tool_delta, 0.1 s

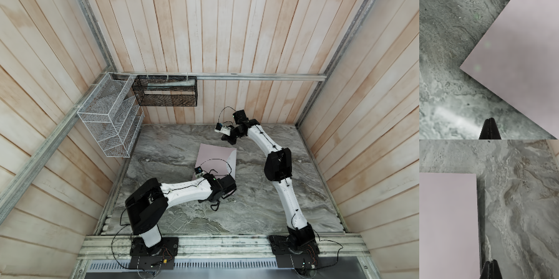R 85 791 673, -59 77 25, 22 -15 96, 0. L -30 803 354, -26 84 47, 89 2 46, 0. Camera 876, 0 76 65, 100 -1 0

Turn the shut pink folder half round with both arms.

R495506519496497486500 L492495508500484476500
